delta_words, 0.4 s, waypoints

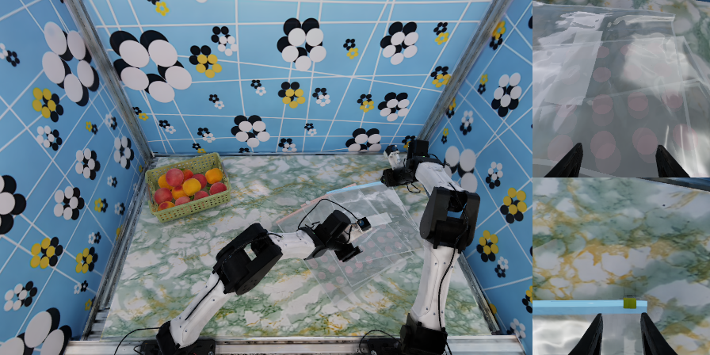R 462 842 681, -11 86 50, 98 1 21, 34. L 288 864 428, 75 61 26, 32 1 -95, 66. Camera 884, -1 77 64, 100 1 0

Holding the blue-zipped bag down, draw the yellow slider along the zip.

R up 1 tipaway 0 close 1 L left 2 down 18 near 7 tipnear 1 cw 1 tipleft 2 close 1
